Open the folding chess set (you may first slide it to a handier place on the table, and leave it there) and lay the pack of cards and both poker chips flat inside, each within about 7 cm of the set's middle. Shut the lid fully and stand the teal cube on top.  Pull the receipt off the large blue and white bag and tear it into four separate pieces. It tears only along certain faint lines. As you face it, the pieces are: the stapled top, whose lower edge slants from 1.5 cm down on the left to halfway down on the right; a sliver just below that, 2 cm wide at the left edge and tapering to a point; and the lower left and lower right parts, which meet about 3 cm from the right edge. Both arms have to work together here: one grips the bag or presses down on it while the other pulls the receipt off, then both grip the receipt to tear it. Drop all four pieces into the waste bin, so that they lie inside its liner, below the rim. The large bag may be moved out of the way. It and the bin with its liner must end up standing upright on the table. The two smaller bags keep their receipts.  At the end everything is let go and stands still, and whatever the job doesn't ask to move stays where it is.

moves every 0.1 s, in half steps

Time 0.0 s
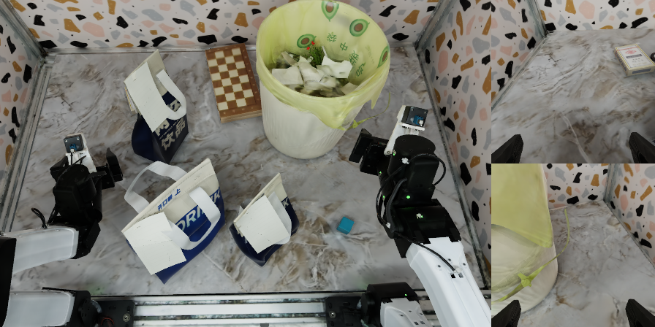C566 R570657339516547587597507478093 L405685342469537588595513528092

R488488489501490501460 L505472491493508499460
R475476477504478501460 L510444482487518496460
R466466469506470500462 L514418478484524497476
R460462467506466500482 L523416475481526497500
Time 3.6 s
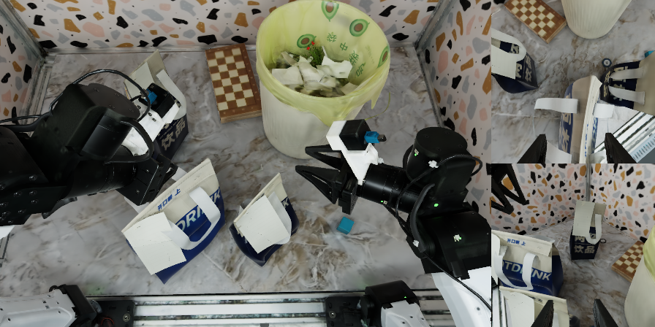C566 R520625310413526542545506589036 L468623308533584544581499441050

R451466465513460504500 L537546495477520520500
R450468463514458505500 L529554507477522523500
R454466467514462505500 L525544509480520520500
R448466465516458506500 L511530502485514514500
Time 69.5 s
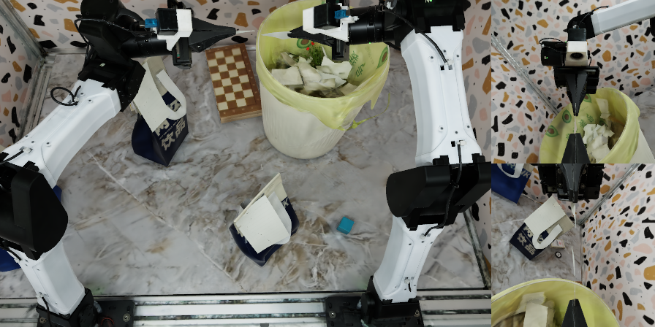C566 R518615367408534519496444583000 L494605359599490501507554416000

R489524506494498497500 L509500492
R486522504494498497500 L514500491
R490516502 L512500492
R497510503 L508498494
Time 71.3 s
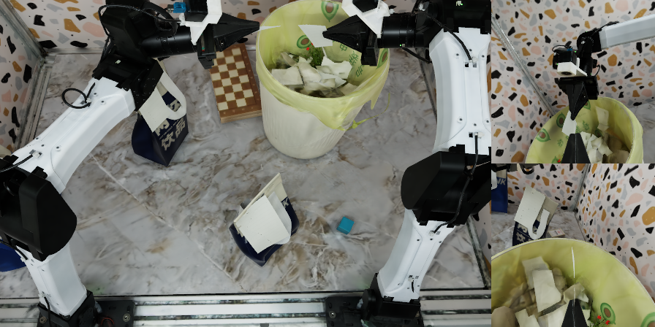C566 R536621374410533530522476594000 L506603360599491509512538408000

R547486510474516520500 L543570566451478507500
R523488504484508515500 L539566559455478505500
R504490501493502510500 L536558553459480507500
R496488499498498509500 L538550550463480505500
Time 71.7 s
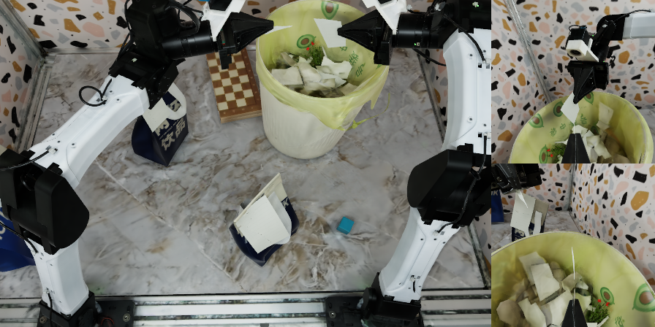C566 R542621375411532533530486594000 L511608365598496518519521404000

R496488499499498507500 L531546541472486504500
R496488499502498507500 L525550538473488503500
R496490499 L522550538475488504500
R497492500 L523548537478490504500
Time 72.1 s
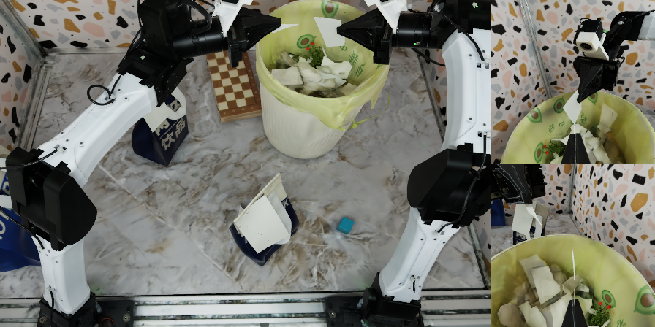C566 R541621376410530532530488595000 L514610369597500525525510404000

R500492497 L525546533478490504500
R498490496 L524544530480492504500
R498492496 L524544530480492504500
R500494497 L524546530482492502500
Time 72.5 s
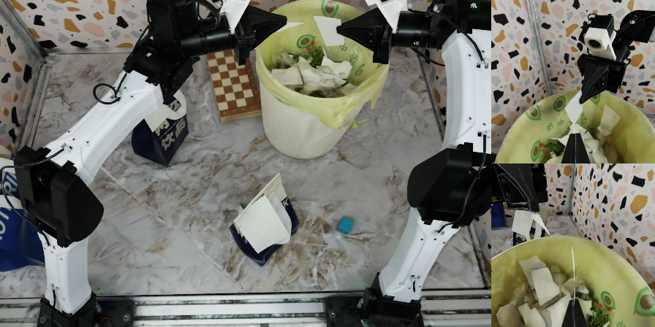C566 R541620376410529532530487595000 L517611370596502528528504404000

R500494494 L520546526485494502500
R500494494 L515544522487496502500
R500494494 L511538521492496503500
R498494496501500499534 L510534519495498503540
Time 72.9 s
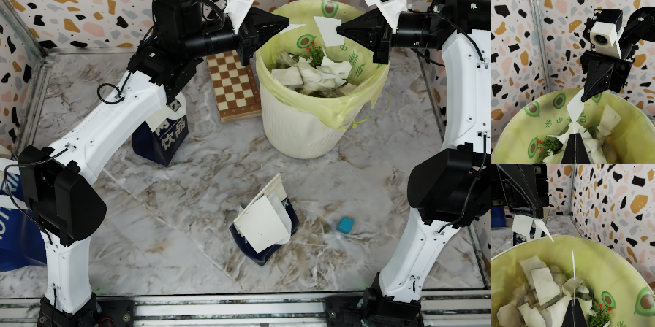C566 R541620376410529532530487595006 L518612371596504529529500404007

R500494497501500499534 L510532519496498502540
R500498497501500499522 L510534519496498502525
L508534515
L505520510
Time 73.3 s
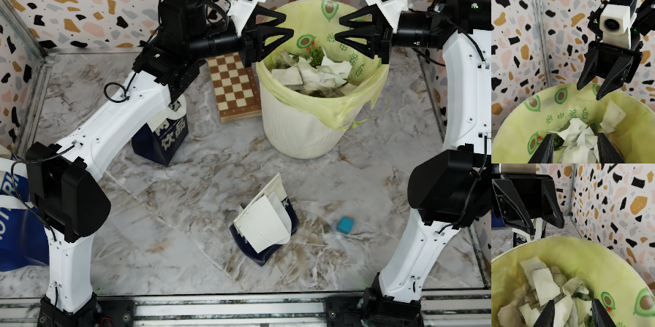C566 R541620375410529532530487595034 L519617373595506530530498405038

hold
L501494499
L501494499
L500496497
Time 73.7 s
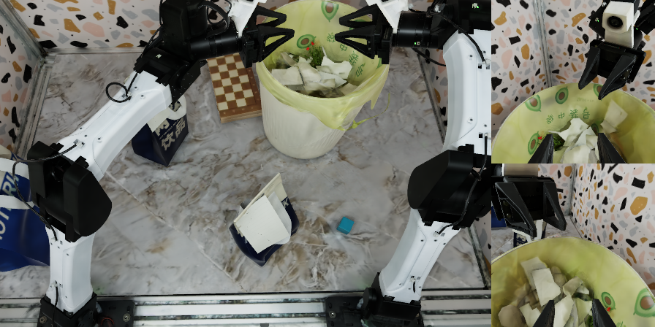C566 R541620375410529532530487595034 L519617374595505530530498405038

hold
hold
hold
hold
